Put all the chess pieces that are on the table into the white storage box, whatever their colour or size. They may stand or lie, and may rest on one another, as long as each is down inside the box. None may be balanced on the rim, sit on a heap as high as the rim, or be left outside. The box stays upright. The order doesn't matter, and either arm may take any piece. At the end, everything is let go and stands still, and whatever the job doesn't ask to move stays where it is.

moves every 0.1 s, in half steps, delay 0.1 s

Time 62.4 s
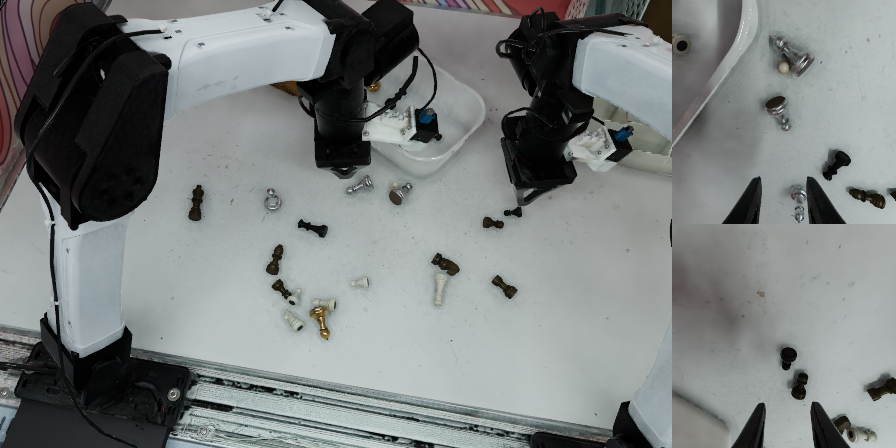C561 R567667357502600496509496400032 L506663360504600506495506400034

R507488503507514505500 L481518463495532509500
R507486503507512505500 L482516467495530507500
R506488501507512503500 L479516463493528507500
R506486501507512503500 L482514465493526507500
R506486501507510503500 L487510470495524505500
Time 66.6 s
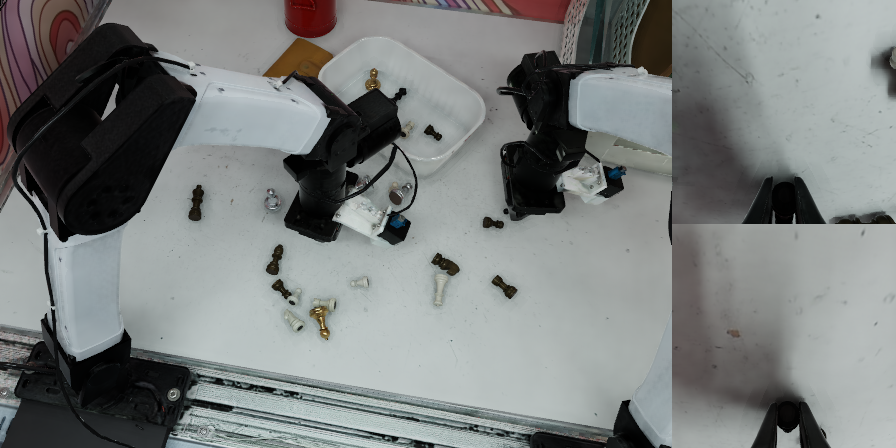C561 R569680357500600500497500400015 L500680348498600500464499407017

R501414494498500500486 L500410500500500500484
R500384502 L503384504
R501398504 L500402500
R502424498 L493432497
R503456491 L488464490
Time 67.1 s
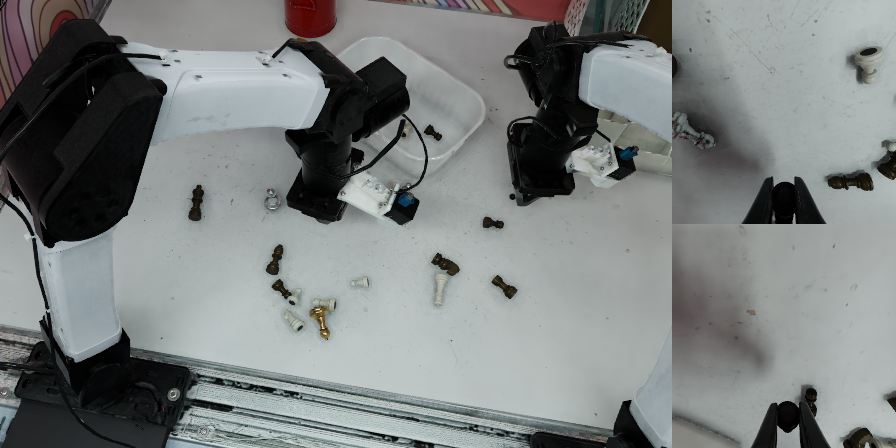C561 R569669358500600499497499400015 L501668349499600500464500407017

R503470491 L490478492
R502472498 L495476497
R500472502 L498478500
R501472504 L500478502
R499474508506498501490 L505480503
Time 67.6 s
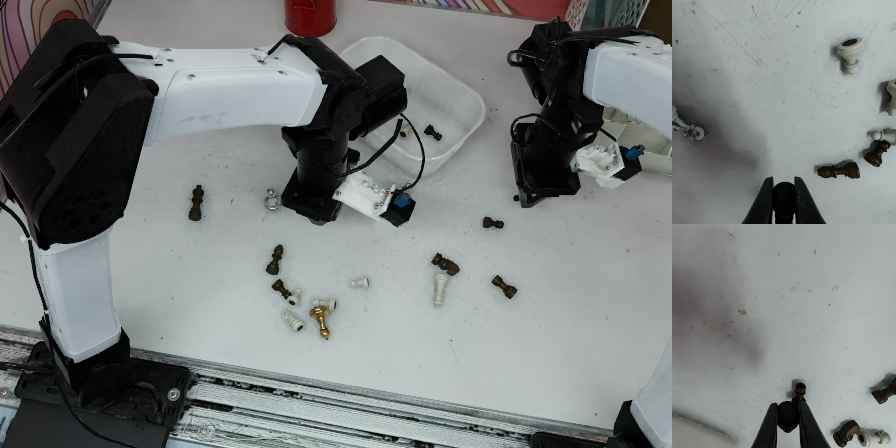C561 R569668356500600497497497400015 L499667348497600498464497407017

R499484506 L505484505
R501496504 L503492504
R500504500
R500504500
R500504500
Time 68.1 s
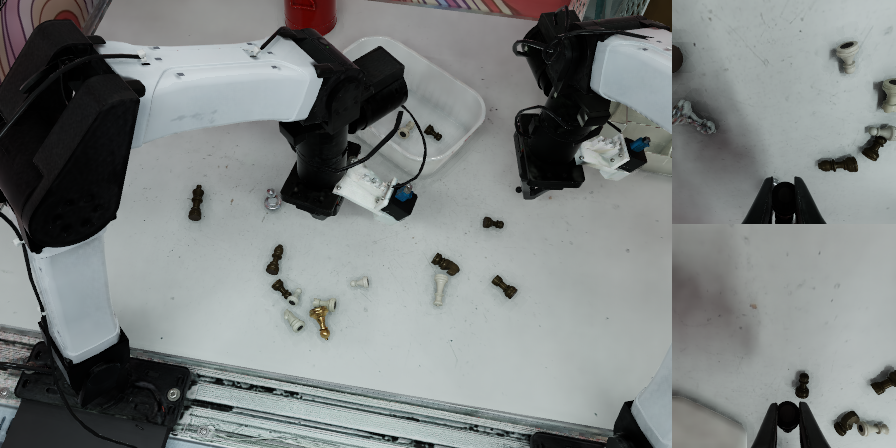C561 R569665357500600500498500400015 L500665348498600500464499407017

R500504500
R500504500
R500504500
R500504500
R500504500
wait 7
R487496496502496500490 L505496517505490495490
R477488494506490501490 L509490537510480490490
R465474500511484502490 L515480560516472485490
R454462506515480503490 L522470577519466482490
R453450519519478505490 L530460586521464480490
R451440533523480504490 L530462588521464480490
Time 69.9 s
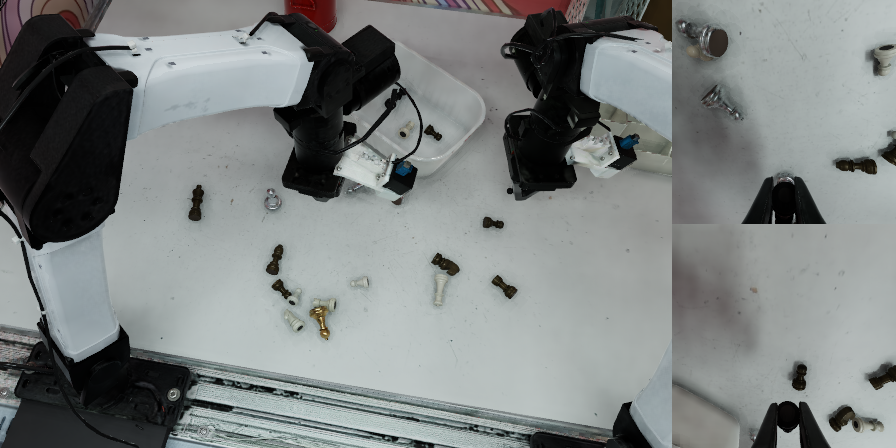C561 R564664356499600501506501400015 L502660358506600507477508403017

R455436545523480504490 L526468587517462483490
R457440546521480504490 L521476586514462485490
R464450547518478501490 L522482588510462486490
R468462546514478500490 L522486588508462486490
R468476548510478498490 L524488587508462486490
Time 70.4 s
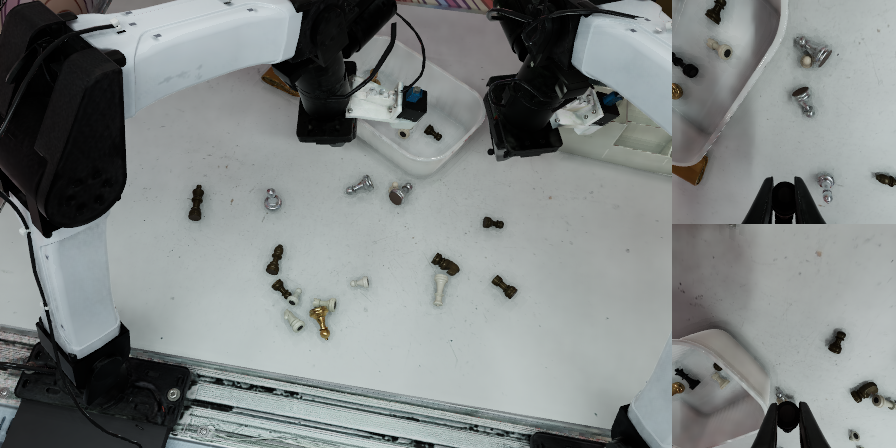C561 R556652368495599516518517403015 L506652375516597519501519402017

R470484548508478497490 L524490587506464487490
R470490550506478497490 L526494587504464487490
R471490552508478497490 L524500587500464488490
R471496554508478497490 L521512584496462489490
R471500554505476495490 L518522580494462489490
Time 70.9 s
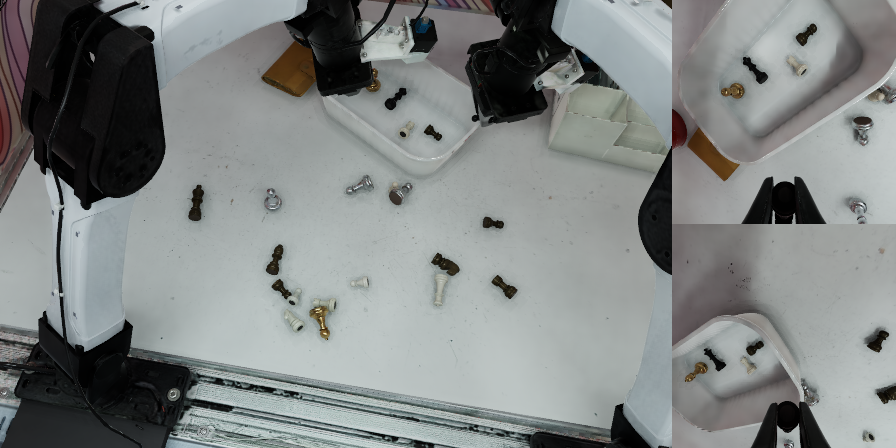C561 R552650378494598520528521406015 L510647391520594527520523405017

R470512558505476495490 L517538574490464492490
R470520560505474495490 L519550570488464492490
R473538554503474493490 L516566558487464494490
R475548551501472494490 L512580547485466495490
R479562542501472492490 L508588533483466497490
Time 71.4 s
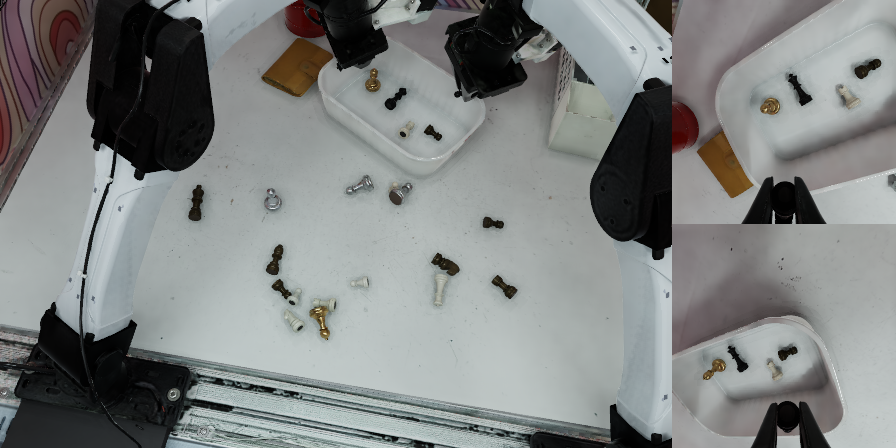C561 R548654391493597522541522411015 L513653404519594527539518410017

R480570536499472492490 L507592529483466497490
R484574525499472494490 L506590523484464499490
R485572527501472496490 L505590517484464499490
R485562521503472495490 L504580511484466501490
R487560517501474496490 L501570506486468500490
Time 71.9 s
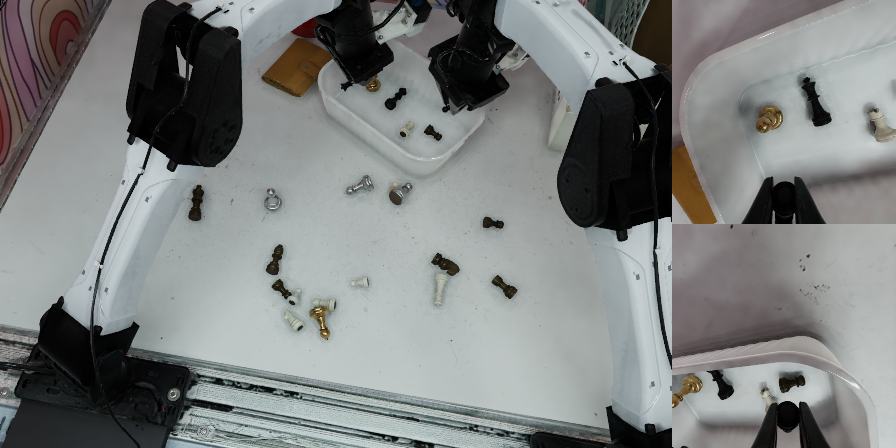C561 R547668395495598517556517419015 L514668408515597521556509417017

R488546512502480498490 L501552504490476502490
R489534508502488498490 L498538502492482501490
R491522506502492500490 L499530504496488501490
R491516506 L501530504496492503490
R490488502502490500516 L496504499498496502518
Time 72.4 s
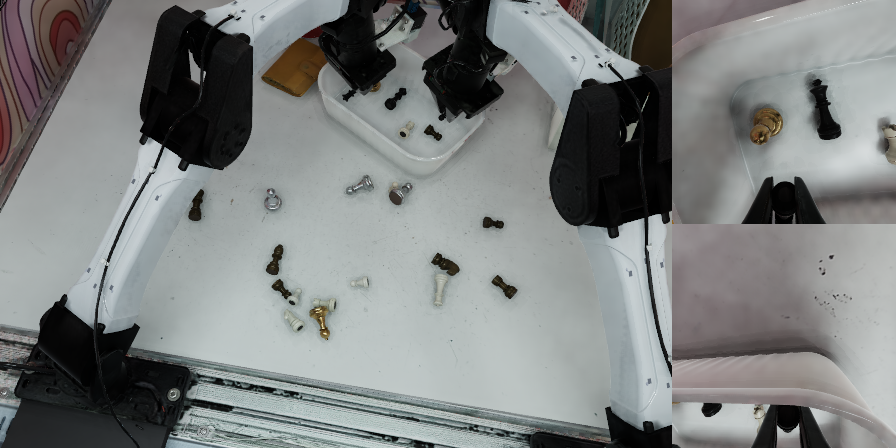C561 R547672396495599516561516422015 L514670408514597519561507421017

R491458497502484498516 L495476495500498502518
R490422479502478498514 L484448480500500502516
R489398463499476496500 L476416470502502502500
R488408435495474495500 L468398457504504499500
R484402424497472494500 L465396449506506499500
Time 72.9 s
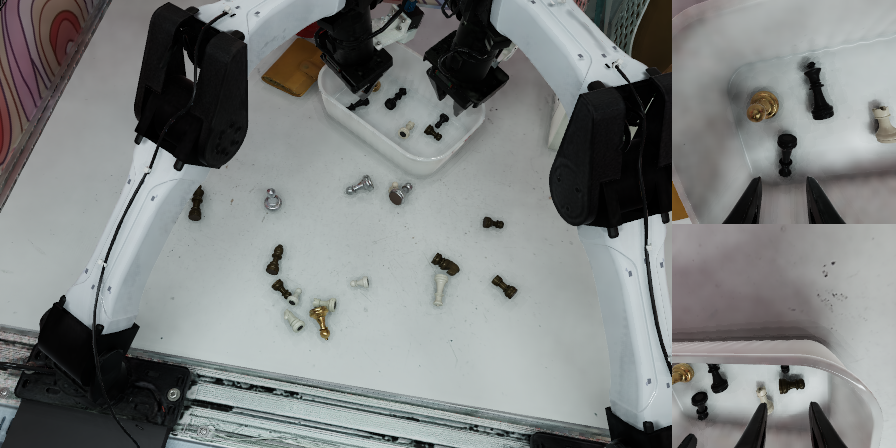C561 R546662391496599513570512429029 L511661403513598518560507420034

R483410416501472496500 L460418444504506501500
R485426413501472496500 L460444444501506504500
R489454413499474496500 L459466442497506507500
R489470417501474496500 L459472442497506507500
R488484419501474496506 L457474439497508507500
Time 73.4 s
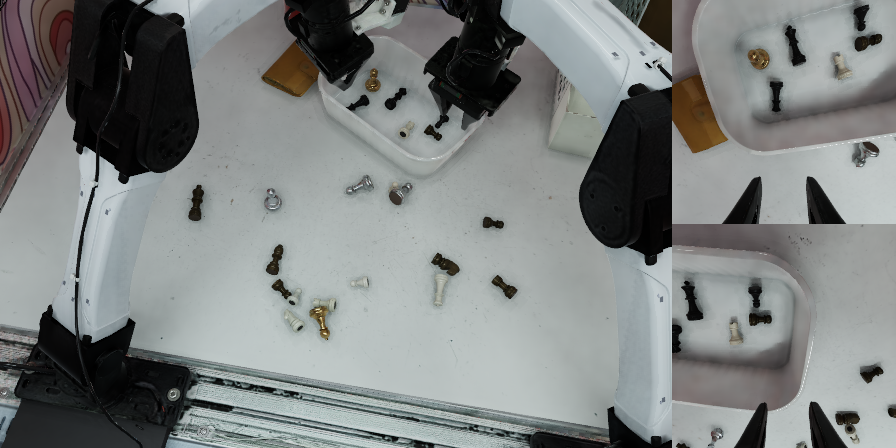C561 R545654374497600506579506440029 L503651392512598516557507418034

R485486426506474497506 L456472437497508507500
R484488432508474499500 L456476437497508507500
R484492434508474501500 L456484437495508507500
R486498435508476501500 L454496433494508509500
R486504435508476501500 L454502433494508509500
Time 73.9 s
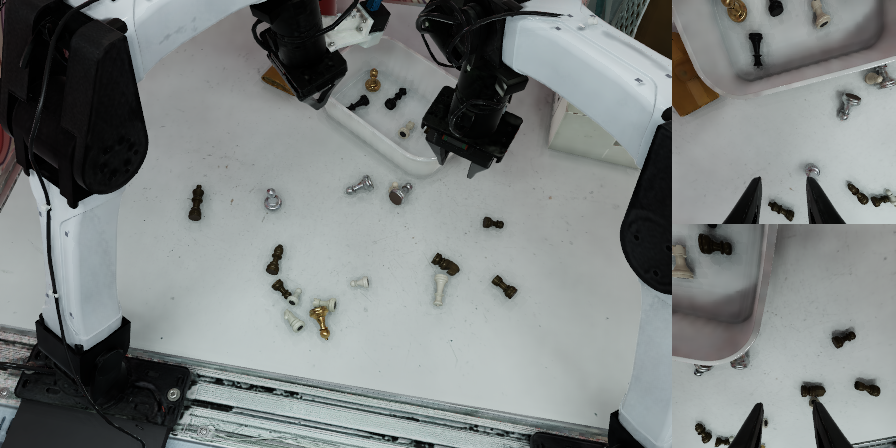C561 R544656356499600501588501452035 L495646379509599512553505416034

R484510436506476501500 L454510433492508510500
R484514436506474501500 L454514437492508510500
R485518438506474501500 L459526440492508510500
R486520442506476501500 L462534444492508510500
R487510464509482503500 L473528464495506507500
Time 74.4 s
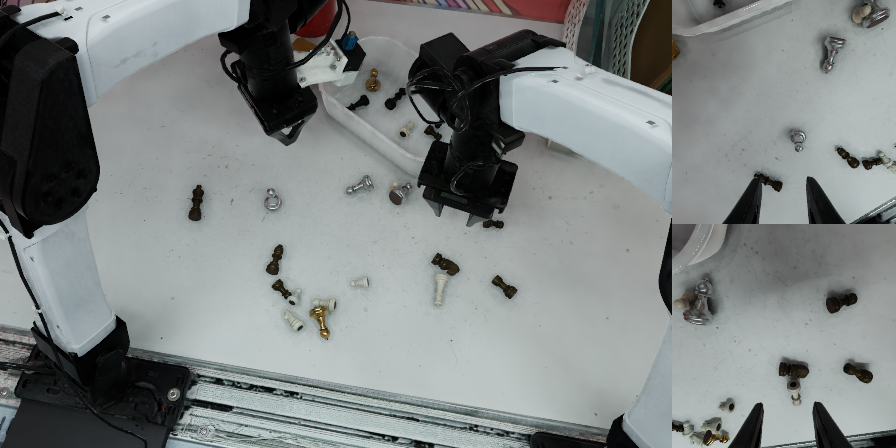C561 R542662341501600497594498466035 L485650366504600504549501413034

R487508472509484505500 L484528478497506507500
R488508476509486505500 L490528488501504504500
R489510472509486505500 L489532486499504504500
R489508473507488503500 L489530486
R491506481507488505500 L495522495502504502500
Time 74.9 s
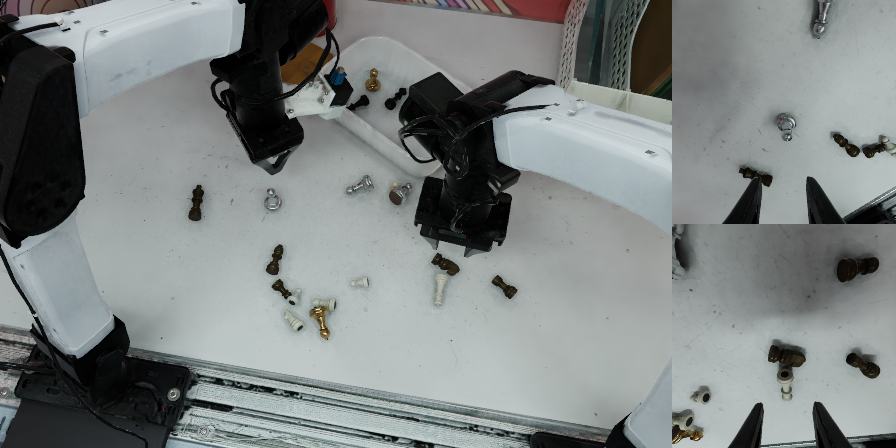C561 R541666334502600496597497474035 L482656361500600499547499412034

R490502488509490505500 L498520498502504502500
R490502490507490505500 L500516502
R490500490507490505500 L500518502502504502500
R490500490507490505500 L498522500501504504500
R491502485507490505500 L498524498499504504500
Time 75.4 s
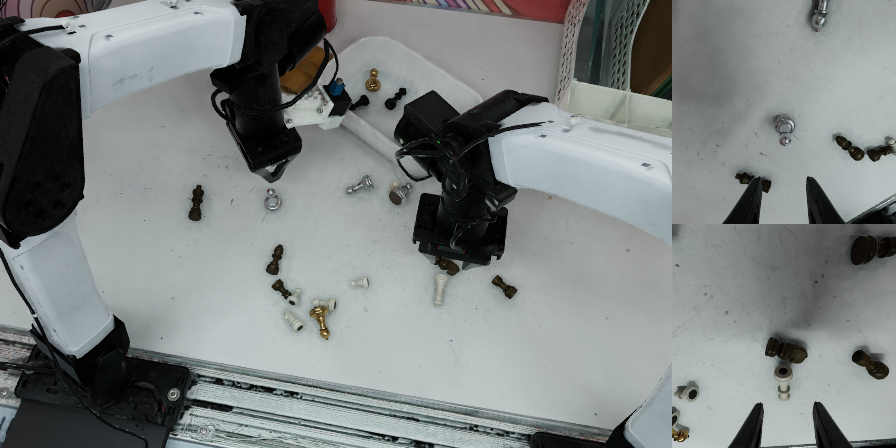C561 R541669331502600496598497479035 L482659361501600499546499411034

R492498489507492505500 L498522498
R491494495507494505500 L498520498
R492492501507496505500 L498518498
R492492501507496505500 L497518496
R494490501507498505500 L495518497
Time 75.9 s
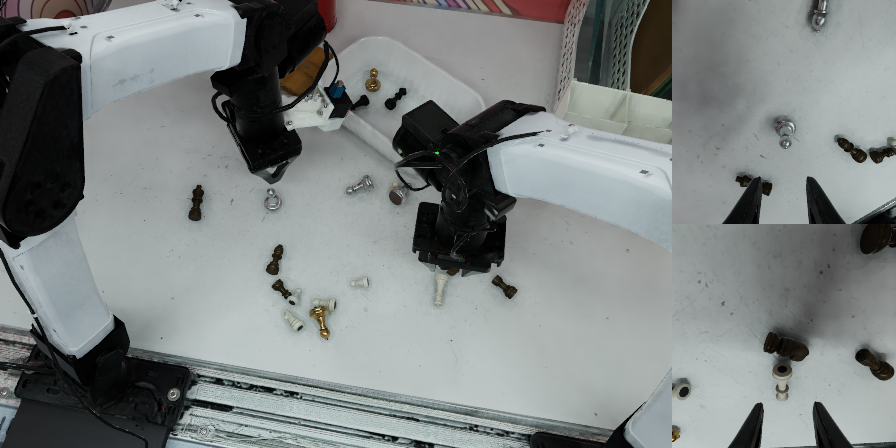C561 R541669330502600496598497481035 L482660361501600499545499411034

R494490499507498505500 L495516497
R494492499505498503500 L496512501
R496496499 L498508500
hold
hold
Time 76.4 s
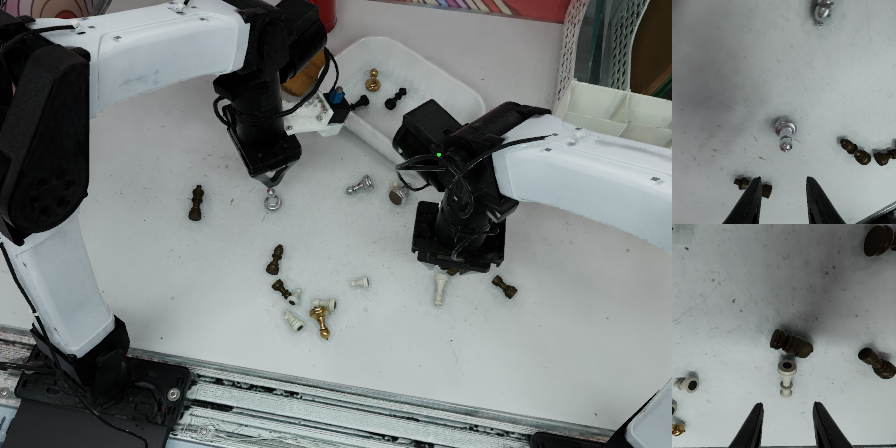C561 R540668330500600499598500482035 L481661361499600499545499411034

hold
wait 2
R502530500 L500528498
R500560500 L502558498
R500568502 L502566498
R497564507 L505556505
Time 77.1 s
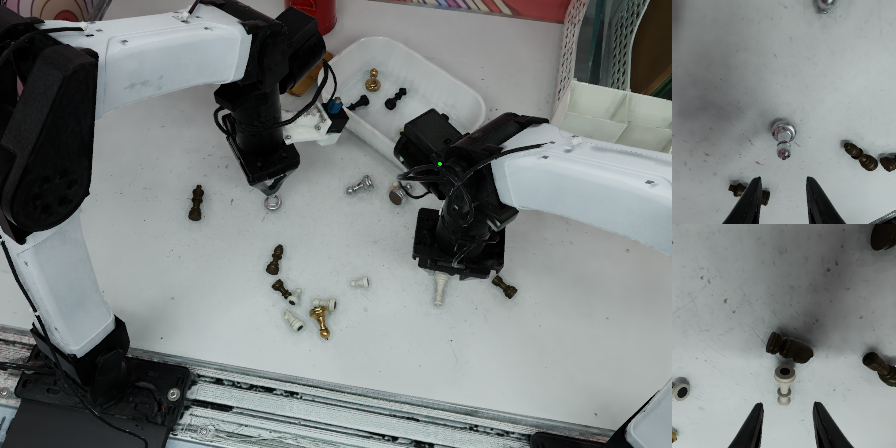C561 R541674328501600498598499482035 L480669359497600496545498411034

R494554509 L510538512507500495500
R494538509 L513520514507500495500
R495526507 L510510510506500497500
R499520504 L508504509
R500518500 L505502505
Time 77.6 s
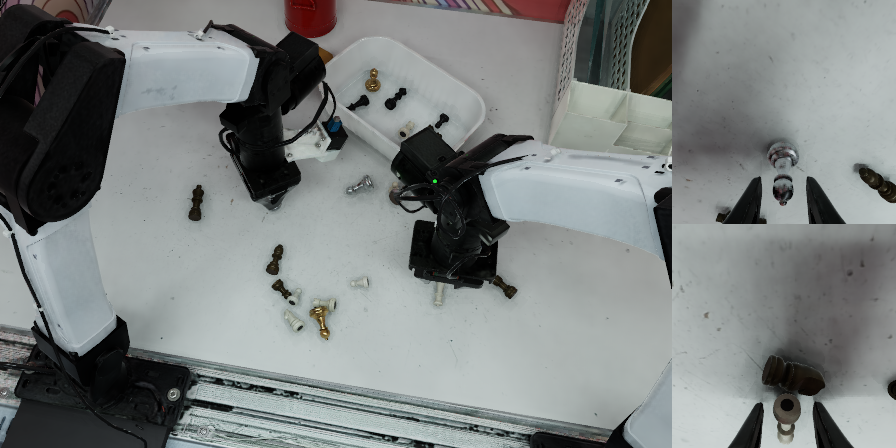C561 R540679330500600500598500482035 L481674360498600498545499411034

R502518498 L505500503
R504516497
R504516497
R504514497
R502506498498500498465 L502500502500500498466
